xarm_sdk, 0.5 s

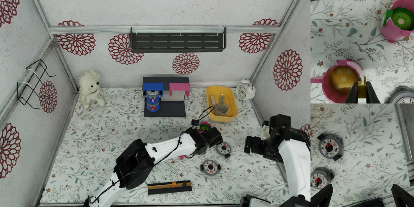R 213 -380 159, 24 -9 -97, -34 -94 0, 94. L 289 -116 84, 49 -5 -87, -12 -99 -1, 11. Camera -124 62 897, 64 -1 -77, -2 -100 0
right.set_servo_cartesian([213.2, -379.5, 159.1, 179.8, -15.1, -20.0])
right.set_gripper_position(841)
left.set_servo_cartesian([289.4, -115.8, 84.4, -179.0, -29.6, -7.6])
left.set_gripper_position(96)

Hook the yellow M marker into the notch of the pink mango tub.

right.set_gripper_position(849)
left.set_servo_cartesian([289.8, -110.7, 78.9, -178.8, -29.2, -7.7])
left.set_gripper_position(0)
